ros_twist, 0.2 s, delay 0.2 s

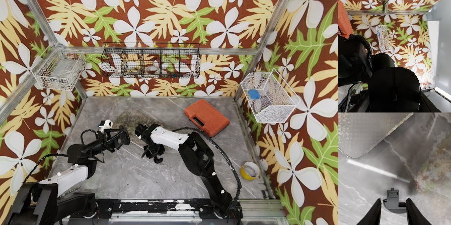R 263 15 23, 0 -2 -100, 38 -92 2, 36. L 250 138 276, 38 -90 23, -11 20 97, 57. Camera -118 -57 882, 63 -1 -78, 0 -100 1

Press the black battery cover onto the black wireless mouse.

right_twist: {linear: {x: 0.000, y: 0.000, z: 0.000}, angular: {x: 0.00, y: 0.00, z: 0.00}}
right_gripper: {position: 0.036}
left_twist: {linear: {x: 0.000, y: 0.000, z: 0.000}, angular: {x: 0.00, y: 0.00, z: 0.00}}
left_gripper: {position: 0.030}
